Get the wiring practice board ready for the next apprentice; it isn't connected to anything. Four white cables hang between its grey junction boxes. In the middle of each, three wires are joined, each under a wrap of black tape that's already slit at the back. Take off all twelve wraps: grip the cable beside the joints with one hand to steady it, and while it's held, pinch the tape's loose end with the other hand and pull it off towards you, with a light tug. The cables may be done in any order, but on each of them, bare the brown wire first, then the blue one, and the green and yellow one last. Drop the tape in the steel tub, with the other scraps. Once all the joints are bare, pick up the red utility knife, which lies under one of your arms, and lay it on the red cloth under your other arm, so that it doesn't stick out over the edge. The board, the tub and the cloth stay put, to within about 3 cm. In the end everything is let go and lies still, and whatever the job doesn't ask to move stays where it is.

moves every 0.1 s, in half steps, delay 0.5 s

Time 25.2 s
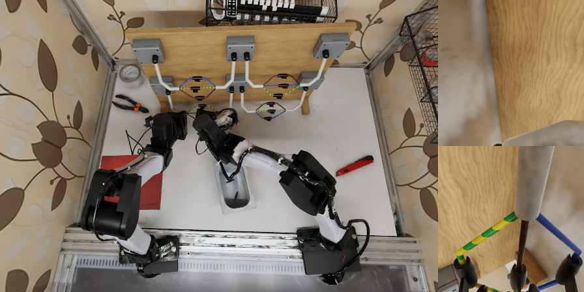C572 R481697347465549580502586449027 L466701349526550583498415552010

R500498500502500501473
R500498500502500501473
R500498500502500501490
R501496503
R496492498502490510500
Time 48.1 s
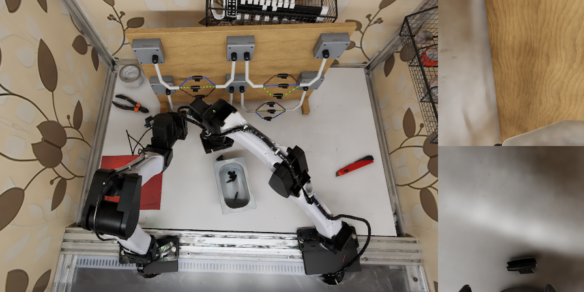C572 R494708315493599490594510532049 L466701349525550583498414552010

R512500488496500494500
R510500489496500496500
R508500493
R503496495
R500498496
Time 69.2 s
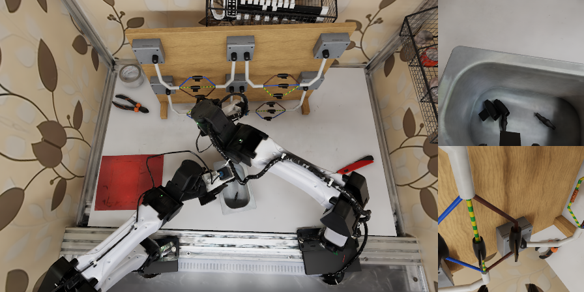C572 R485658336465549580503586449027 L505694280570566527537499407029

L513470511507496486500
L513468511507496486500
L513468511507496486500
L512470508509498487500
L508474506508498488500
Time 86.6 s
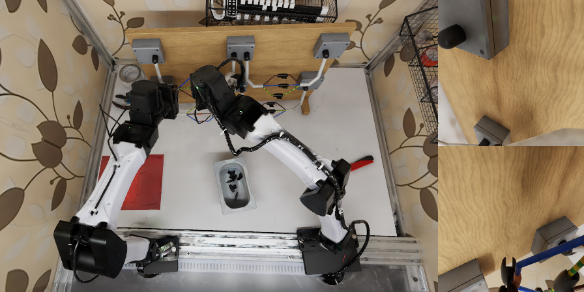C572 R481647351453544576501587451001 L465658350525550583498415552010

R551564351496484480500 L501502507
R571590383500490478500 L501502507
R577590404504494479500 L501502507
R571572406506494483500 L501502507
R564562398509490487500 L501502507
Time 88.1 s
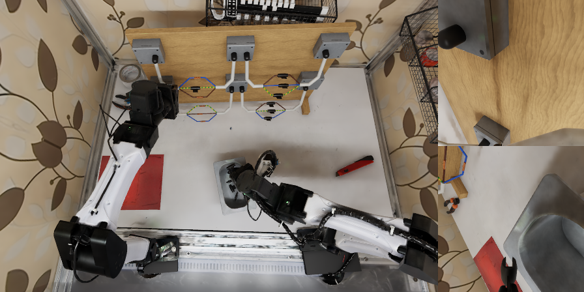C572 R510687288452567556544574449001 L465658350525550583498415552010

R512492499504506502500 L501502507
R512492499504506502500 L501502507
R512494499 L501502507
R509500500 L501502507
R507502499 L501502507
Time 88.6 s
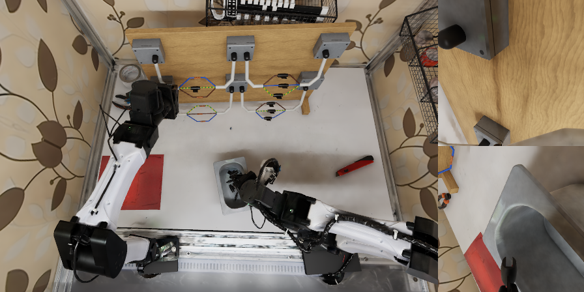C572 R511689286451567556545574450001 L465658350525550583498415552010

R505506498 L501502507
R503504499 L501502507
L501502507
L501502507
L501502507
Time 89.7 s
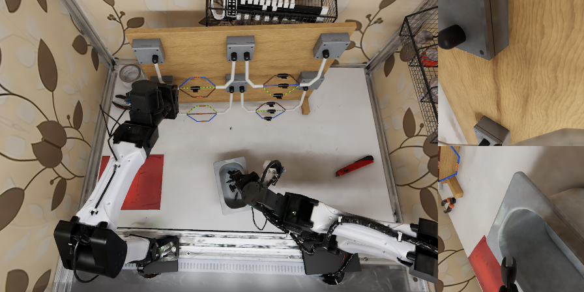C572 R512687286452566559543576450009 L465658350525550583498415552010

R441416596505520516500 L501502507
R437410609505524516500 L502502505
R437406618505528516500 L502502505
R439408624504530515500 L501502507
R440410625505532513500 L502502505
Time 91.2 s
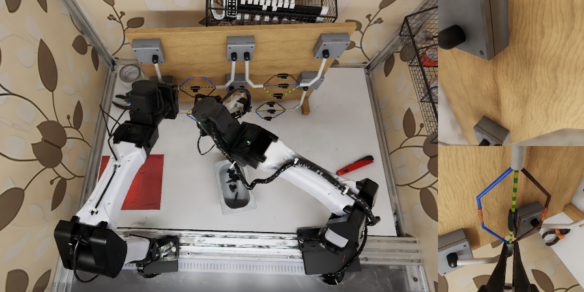C572 R484646335462547580503587451027 L465658350525550583498415552010

R496510516 L502502505
R496510516 L502502505
R496510516 L502502505
R491514522 L500502504
R487514527 L502502505
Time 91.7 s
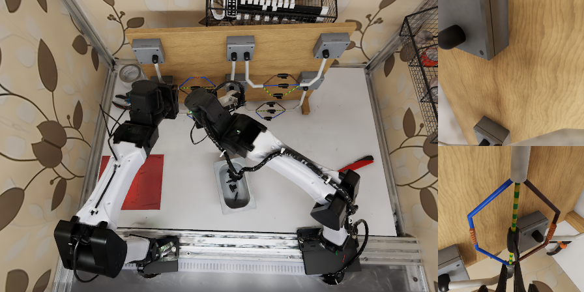C572 R482650339465549580504586449027 L465658350525550583498415552010

R483514530 L502502505
R481514529 L502502505
R485514522 L502502505
R488514516 L500502504
R489510508 L502502505
R489502504 L502502505
R490498502 L502502505
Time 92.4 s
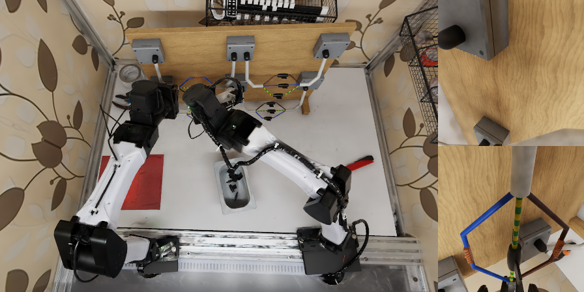C572 R481653345466549580502586449027 L465659350525550583498415552010

R489496499 L500502504
R489496499 L502502505
R491496500 L500502504
R491496500 L500502504
R493498501 L500502504
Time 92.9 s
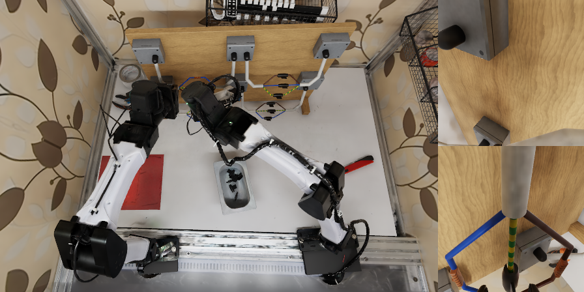C572 R481656347467550580503585448027 L465659350525550583498415552010

R497498501 L502502505
R499502502 L502502505
L500502504
L500502504
L502502505
L502502505
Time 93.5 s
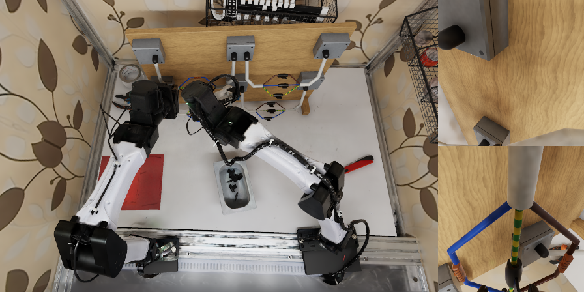C572 R479655347465549580503586449027 L465659350525550583498415552010

R502502496500500500473 L500502504
R503502495500500500473 L500502504
R503502495500500500491 L500502504
R504496497 L501502503
R498494495503490508500
R494492490502480514500
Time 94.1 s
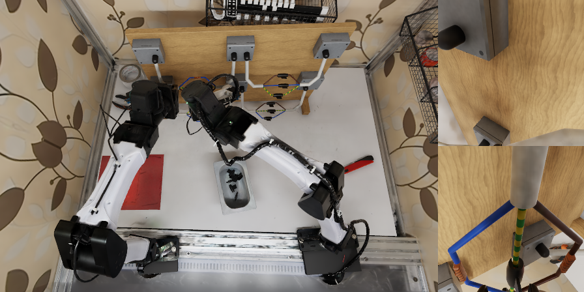C572 R479655347465549580503586449009 L465659350525550583498415552010

R494488486501468521500
R496484480497460523500
R501470445496468513500
R508456408495478502500
R526474368496484489500
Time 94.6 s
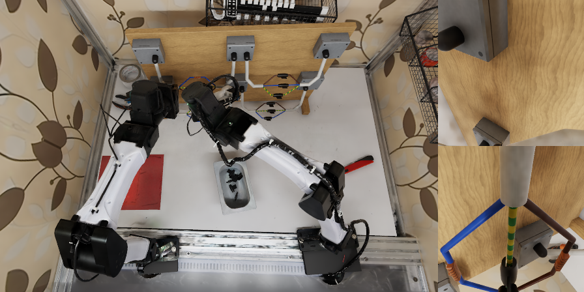C572 R479656346462547580503586450001 L465659350524550583498414552010

R544488325494484481500
R561528309492480476500
R573550349499482479500
R591584384501488476500
R594590400502492474500
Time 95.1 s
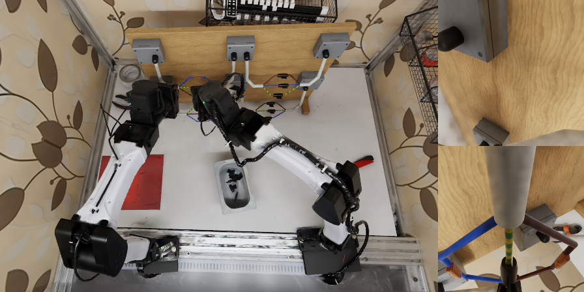C572 R481655343449544574502587450001 L465659350524550583498414552010

R586578398504490478500
R579568390507488481500
R576560401508490484500
R572558413506492483500
R553536437505494489500
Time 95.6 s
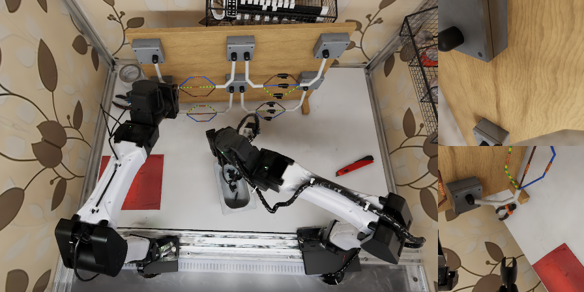C572 R495671310449560562526579445001 L465659350524550583498414552010

R538520454505496494500
R523502476505500498500
R514494489
R511490496
R510490498
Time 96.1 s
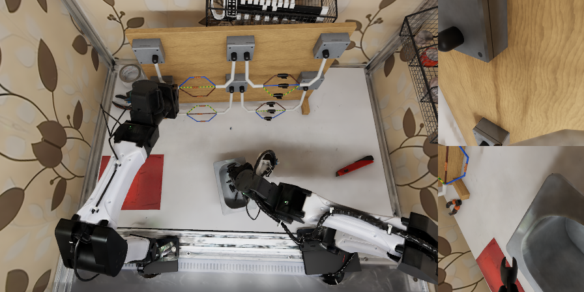C572 R510687289452567557542574448001 L465659350524550583498414552010

R511492496
R511492496
R508494497
R507496499
R505502498
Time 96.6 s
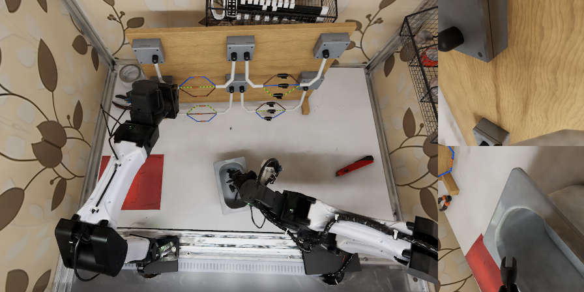C572 R511689286452567556544574449001 L465659350524550583498414552010

R504504497
R504504497
R503504499
hold
hold
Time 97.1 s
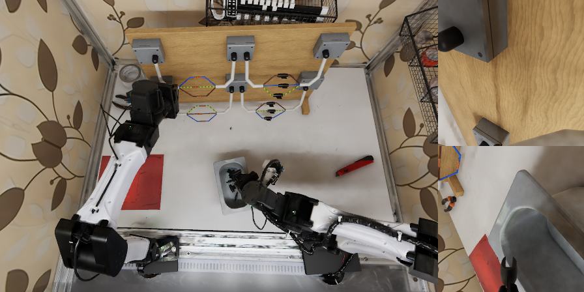C572 R512687286452565559543576451001 L465659350524550583498414552010

hold
hold
hold
R500500500500498500527 L500498500499500502538
R500498500500498500527 L500498500499500502537
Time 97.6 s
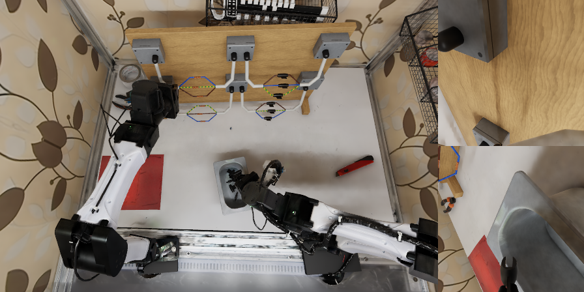C572 R512687286452566558543575450001 L465659350524550583498414552010

R505492507500500500518 L496494489500502504526
R509486513501500503500 L495482475501504507500
R526466533500504504500 L491470446501506507500
R539448553501506507500 L486458420498506508500
R554426571502510510500 L506446407502502510500
R553408582503510513500 L530450408502500510500
R556392590506510514500 L578474432499498511500
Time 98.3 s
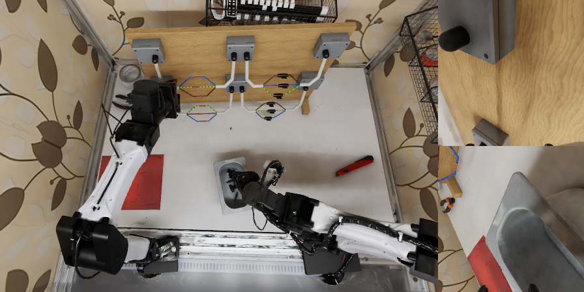C572 R513687286453566559542575450027 L465660351524551583494416553046

R558390594506508514500 L607494455496494512500
R563392594506508514500 L625504477496492512500
R562392596506508514500 L631498493499490511500
R560394595506506514500 L627498500501488512500
R557398597505506513500 L627500500501488512500
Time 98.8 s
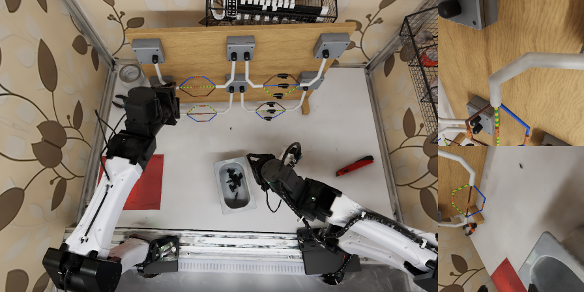C572 R526674302457561566529579446027 L472648339526546585494413549046

R551414599503506513500 L618504505501490512500
R544424600504506511500 L612506509499492511500
R526450591505504509500 L582516519498494513500
R510470583504502506500 L558524527498496513500
R495494560 L522530524497496514500
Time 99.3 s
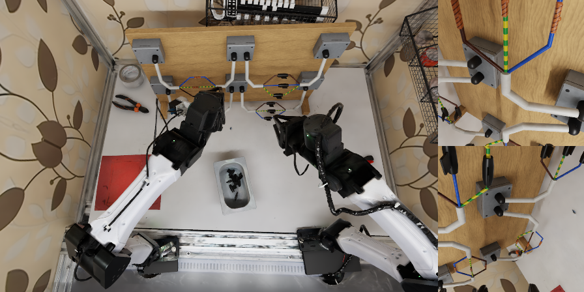C572 R543651324462552576510584447027 L506648336528548583495414551046

R487502545 L504530520498498517500
R487496527504494502500 L489518508499498515500
R489486521508494502500 L486506502502498514500
R490482520508496502500 L485500499502500514500
R490480520508496502500 L485500499502500514500
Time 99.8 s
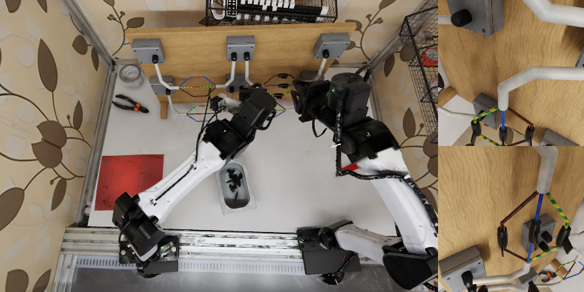C572 R552644341467551580501585447027 L529651341529548583494414551046

R490480520508496502500 L485500499500500513500
R490480520508496502500 L487500500500500513500
R493484514508496502500 L487500498501500512500
R496488509506496501500 L489504499502500510500
R499492506 L492506498501500507500
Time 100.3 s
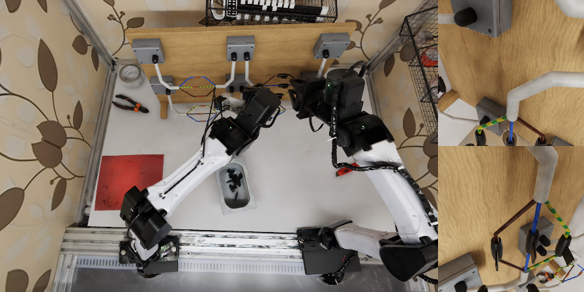C572 R551646342467552578502584445027 L529653342528549583494415552046

R500496504 L494506499
L496506498
L496506498
L497506496
L499504497
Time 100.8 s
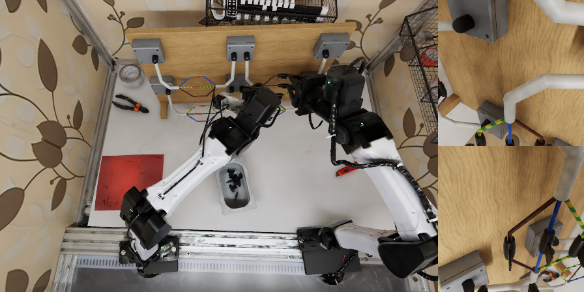C572 R550643344465549580502585448027 L528652342525549583498414551046

hold
L500492500
L500492500
L500494500
L500494500
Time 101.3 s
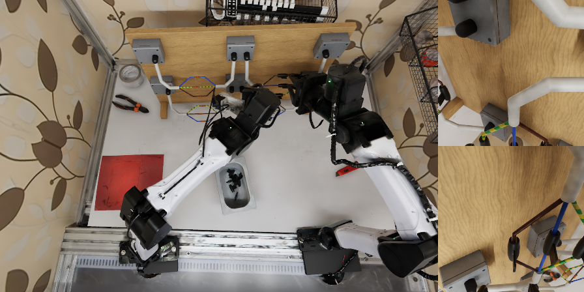C572 R550643345464549580502586449027 L528654342524550583500414552046

L500494500
L500494500
L500494500
L500494500
L500494500
L500494500
L504496506
L506498514
L509504527
L514510540
R496504503 L519524547
R493506505 L523544547
R488510514 L524546537496506503500
R482512522 L524538528496506503500
R480510526 L520522519499506502500
R480508526 L519514516500506500500
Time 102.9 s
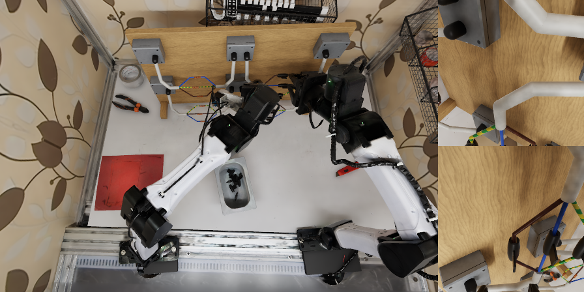C572 R550643345465549580502586449027 L527651345524548585497413550046

R483502521 L516516512499506502500
R485498517505502503500 L517516511499506502500
R488494510505502503500 L517516511499506502460
R491492505 L517518511499506502460
R492492503 L513518509499504502476
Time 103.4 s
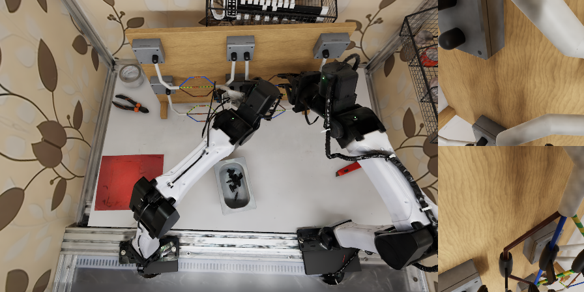C572 R548648349465551578503584446027 L528656349523549584497414551046

R493494501 L511504510503502499491
R493496501 L511506510501504498492
R493496501 L511504510501504498492
R496496500 L511504510
L511504510
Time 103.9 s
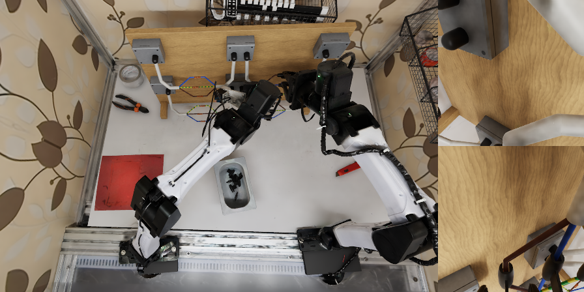C572 R547648351464550579503585447027 L529657349523551583499415552010

L511504510
L509504509
L509504509
L509504509
R499502502500500500473 L509504509
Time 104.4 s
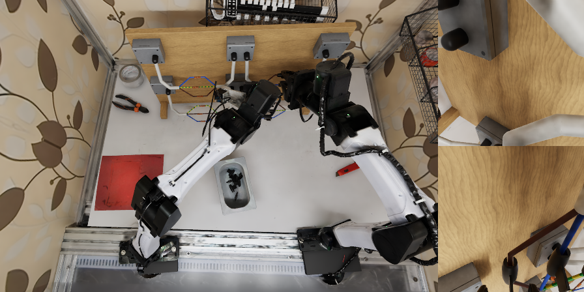C572 R546647351465549580502586448027 L529657349523551583499415552010

R498504504500500500473 L509504509
R498504504500500500491 L509504509
R498502504 L510504507
R494500499499488506500 L510504507
R489496495500476513500 L510504507
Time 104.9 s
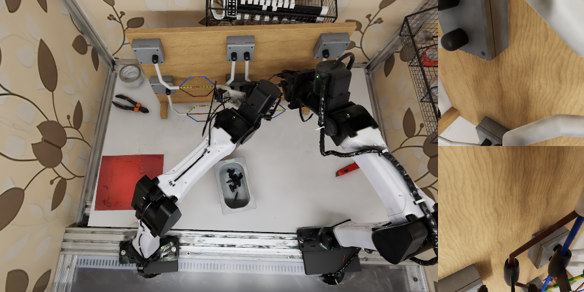C572 R547647351465549580501586449009 L529657350523551583499415552010

R489494490500464518500 L510504507
R487492485500456522500 L510504507
R493478447499464515500 L510504507
R499466412497472510500 L510504507
R495478366498480499500 L510504507
R492490318495482491500 L510504507
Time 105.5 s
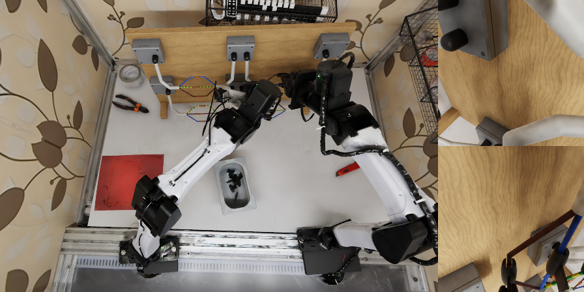C572 R547647351460549578500585447001 L529657350523551583499415552010

R482530306495482484500 L510504507
R475574338497484479500 L510504507
R475622371492490471500 L510504507
R475634385492494467500 L510504507
R459614397500496469500 L510502507
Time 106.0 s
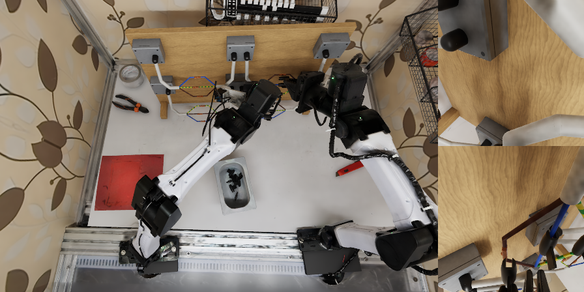C572 R547644338449546573502585448001 L529657350523551583499415552010

R452596407504498473500 L510504507
R433588424506500479500 L510504507
R421588439507504481500 L510504507
R417586452505504485500 L510504507
R422584459503504486500 L510502507
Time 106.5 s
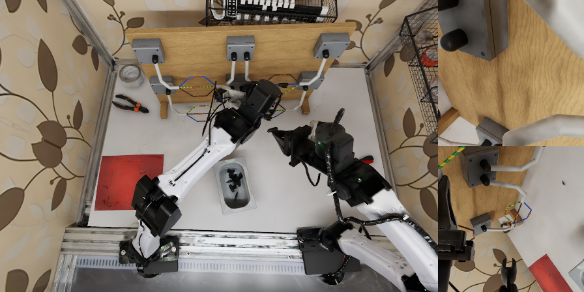C572 R536662306446556563522582447001 L529657350523551583500415552010

R445566471501504489500 L510502507
R463550475500504491500 L510504507
R487526489500504496500 L510504507
R501514498500506496500 L510502507
R508504506501506498500 L510502507
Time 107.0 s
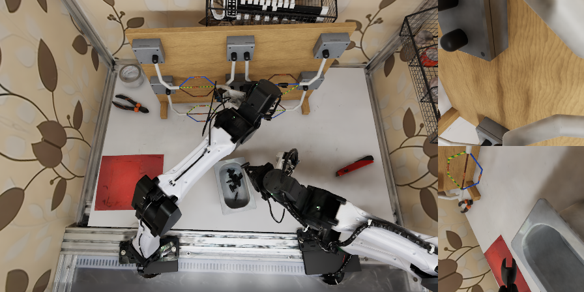C572 R516681288448563558540577451001 L529657350523551583500415552010

R511506505 L510504507
R509506504 L510502507
R510506503 L510502507
R510508503 L510504507
R508508502 L510504507
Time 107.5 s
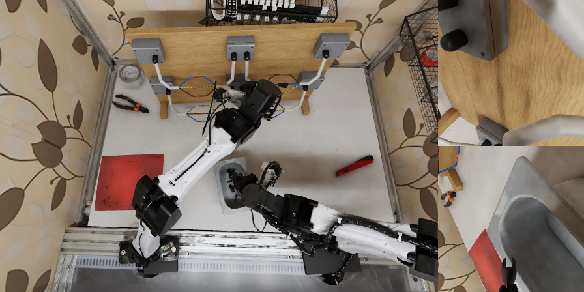C572 R511687285450565557542576451001 L529657350523551583500415552010

R506508501 L510502507
R505508498 L510502507
R505508498 L510502507
R505508498 L510502507
R505506498 L511502505
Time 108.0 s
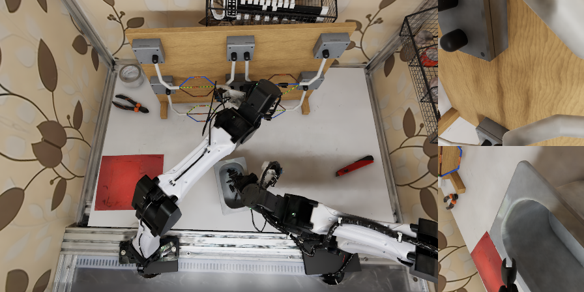C572 R511687285451564558542577451001 L529657350523551583500415552010

R504506497 L511502505
L511502505
L510502507
L510502507
L511502505
L511502505
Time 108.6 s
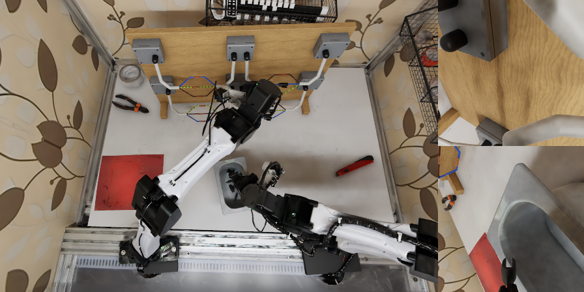C572 R512687285451565558543576451001 L529658350523551583500415552010

R499498502500500500527 L511502505
R499498502500500500527 L511502505
R508492506500500500518 L511502505
R514488512500502500500 L511502505
R535472529500506504500 L511502505
R551454541503508508500 L511502505
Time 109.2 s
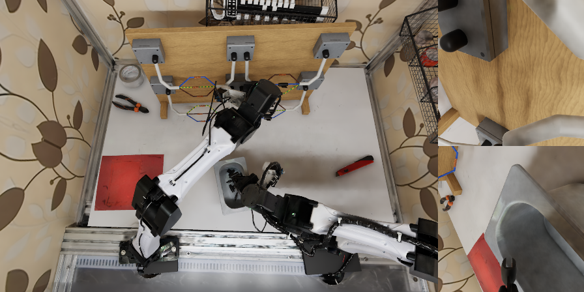C572 R512688285452565558543576451009 L529658350523551583500415552010

R570432557503510513500 L511502505
R579424561503508513500 L511502505
R581418571503508513500 L511502505
R574408577505506516500 L511502505
R564396587508506520500 L511502505
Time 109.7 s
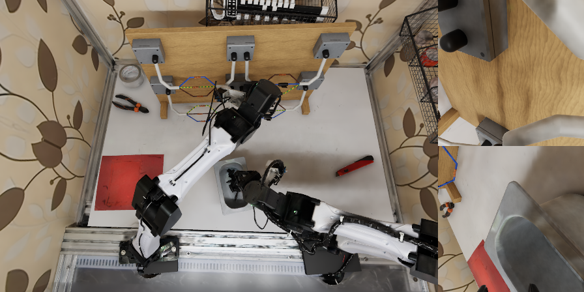C572 R517685289455565561539576448027 L529658350523551583500415552010

R558390591510504521500 L511502505
R552388597511504519500 L511502505
R545392603511504519500 L511502505
R534410606510504516500 L511502505
R528422605511504514500 L511502505
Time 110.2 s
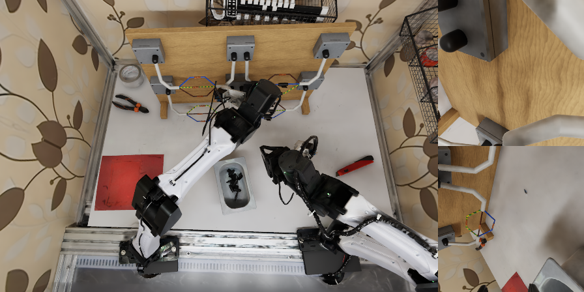C572 R537672307461560570522580444027 L529658350523551583500415552010

R510444592510500512500 L511502505
R499458582511498510500 L511502505
R487472558510496507500 L511502505
R482476540511494505500 L511502505
R484472523512494504500 L511502505
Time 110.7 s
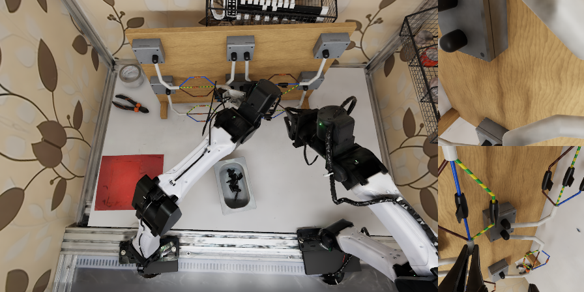C572 R551655330466553578505584445027 L529658350523551583500415552010

R486464515513494504500 L511502505
R487460513513494504500 L511502505
R488460512513494504500 L509502504
R488462512513494506500 L509502504
R488462512513494504500 L511502505
